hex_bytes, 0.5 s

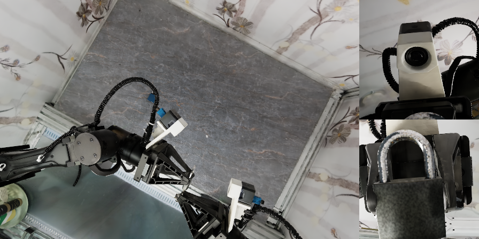R 15 421 -145, -74 10 67, 24 96 12, 15. L 16 413 -96, 89 -18 -42, -28 -94 -19, 31. Camera 920, 1 100 5, 100 -1 0

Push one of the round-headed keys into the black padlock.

8517FF8197F37F87EDFFF7FC8097FE800800800CCF
